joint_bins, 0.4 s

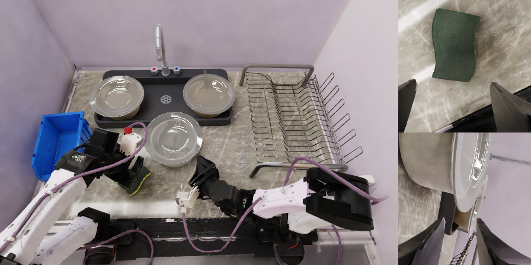R joints 74 85 19 43 31 -78, 201 -14 119, 72 63 -29, 22 19 96, 39. L joints -19 53 40 -51 6 11, 177 231 110, 40 -24 -88, -52 -85 0, 83. Camera -121 9 860, 51 -3 -86, -2 -100 2

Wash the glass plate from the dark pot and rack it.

128 129 128 131 128 128 116 128 128 128 128 128 128 255
